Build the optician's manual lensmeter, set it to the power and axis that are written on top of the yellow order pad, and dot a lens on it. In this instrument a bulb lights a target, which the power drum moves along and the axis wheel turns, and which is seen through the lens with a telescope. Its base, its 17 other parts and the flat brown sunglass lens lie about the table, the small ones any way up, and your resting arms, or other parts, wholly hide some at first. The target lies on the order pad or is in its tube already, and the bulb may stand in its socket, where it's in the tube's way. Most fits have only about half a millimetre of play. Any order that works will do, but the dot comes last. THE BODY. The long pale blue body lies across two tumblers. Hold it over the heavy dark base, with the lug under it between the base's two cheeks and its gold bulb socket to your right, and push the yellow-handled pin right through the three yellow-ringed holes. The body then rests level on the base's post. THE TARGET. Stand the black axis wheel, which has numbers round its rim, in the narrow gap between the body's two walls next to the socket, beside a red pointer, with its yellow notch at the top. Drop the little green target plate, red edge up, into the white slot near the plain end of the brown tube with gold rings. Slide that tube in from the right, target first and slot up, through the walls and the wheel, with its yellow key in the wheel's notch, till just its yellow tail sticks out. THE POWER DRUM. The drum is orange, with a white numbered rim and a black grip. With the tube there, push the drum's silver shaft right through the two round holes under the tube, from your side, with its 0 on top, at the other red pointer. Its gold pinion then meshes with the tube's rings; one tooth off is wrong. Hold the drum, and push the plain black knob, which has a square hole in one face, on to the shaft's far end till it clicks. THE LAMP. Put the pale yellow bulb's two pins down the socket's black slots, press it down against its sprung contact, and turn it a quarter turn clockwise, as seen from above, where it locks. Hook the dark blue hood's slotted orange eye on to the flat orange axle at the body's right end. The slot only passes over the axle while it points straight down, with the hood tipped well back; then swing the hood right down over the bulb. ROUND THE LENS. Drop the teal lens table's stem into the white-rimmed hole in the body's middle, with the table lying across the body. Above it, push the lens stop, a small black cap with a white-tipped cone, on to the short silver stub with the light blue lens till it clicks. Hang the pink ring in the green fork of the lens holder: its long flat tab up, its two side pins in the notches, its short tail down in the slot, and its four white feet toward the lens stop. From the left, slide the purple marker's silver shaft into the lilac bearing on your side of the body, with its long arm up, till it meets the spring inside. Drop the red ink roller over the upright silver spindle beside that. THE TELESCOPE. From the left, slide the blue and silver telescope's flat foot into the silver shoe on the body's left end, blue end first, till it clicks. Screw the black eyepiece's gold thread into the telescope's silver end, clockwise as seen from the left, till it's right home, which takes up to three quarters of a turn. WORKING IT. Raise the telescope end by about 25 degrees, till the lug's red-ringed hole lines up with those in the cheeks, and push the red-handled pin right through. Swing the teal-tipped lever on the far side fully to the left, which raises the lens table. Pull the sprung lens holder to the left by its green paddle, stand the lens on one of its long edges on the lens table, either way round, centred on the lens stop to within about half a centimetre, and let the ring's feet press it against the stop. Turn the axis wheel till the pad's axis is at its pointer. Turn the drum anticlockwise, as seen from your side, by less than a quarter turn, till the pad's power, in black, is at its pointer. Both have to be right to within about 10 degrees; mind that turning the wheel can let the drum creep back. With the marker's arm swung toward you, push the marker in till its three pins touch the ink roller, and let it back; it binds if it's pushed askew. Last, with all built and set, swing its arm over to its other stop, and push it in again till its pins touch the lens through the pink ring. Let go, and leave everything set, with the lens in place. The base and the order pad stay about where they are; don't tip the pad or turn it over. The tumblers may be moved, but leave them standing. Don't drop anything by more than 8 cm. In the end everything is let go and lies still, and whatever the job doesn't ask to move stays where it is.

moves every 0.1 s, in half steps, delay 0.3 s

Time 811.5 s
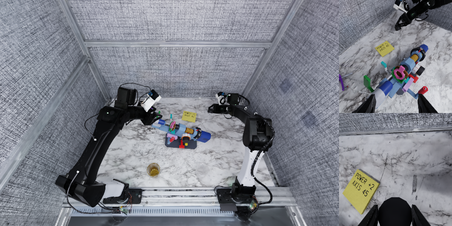C550 R576693421453567558588538528041 L490632360565559548557504418054

R369474362407476535490 L535540511597464539500
R374484357402478532490 L531548518594460527500
R389480367406482528490 L523546521585458510500
R402470377415486525490 L520534517579458500500
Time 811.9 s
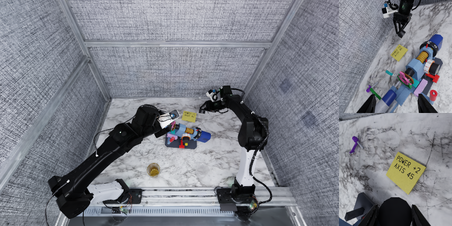C550 R556683410437571531578557527041 L503637351552552568543553427054

R421470391425492522490 L517512515566462490500
R435474403436496519490 L511502513554464483500
R456486425450498514490 L502490510544466480500
R469494443462500512490 L497486505536470478500
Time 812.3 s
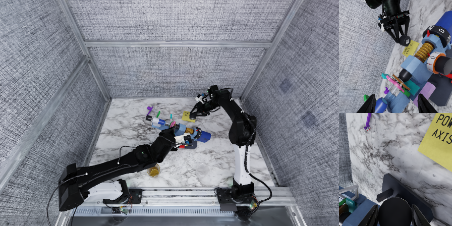C550 R539683398429570500569571513041 L512657349540535585533581451054

R481494459472500510490 L495492502528474481500
R488492462475500509490 L491500500524476483500
R491490466477498509490 L493512496521476486500
R491490466479498509490 L496524491522476489500
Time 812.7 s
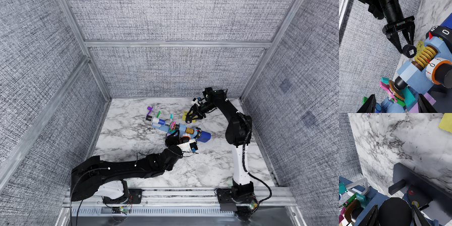C550 R533683392426567489567574503041 L516663349533519592535588469054

R491490466479498509490 L496528491520476488500
R491488466480498508490 L492526489518476487500
R493490467481498506490 L491520491516476486500
R496492473484500505490 L490522488516476486500
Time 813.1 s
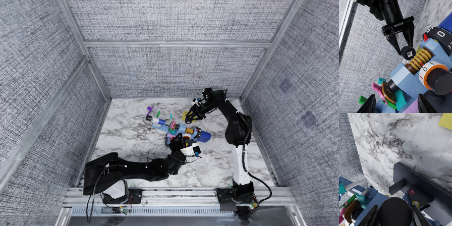C550 R532683392426566489566575501041 L520670348529512595536591477054

R498496478487500502490 L494532486516474486500
R500498487491500500490 L497540485514472487500
R502500492 L498530486513474484500
L497514489510474480500
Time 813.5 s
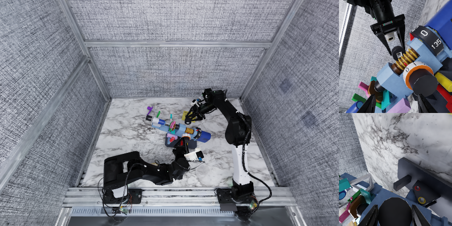C550 R531682389424563485564577497041 L524678346524507597535592485054

L493504496509476478500
L490508502507478481500
L487504520506480485500
L484498535504484488500
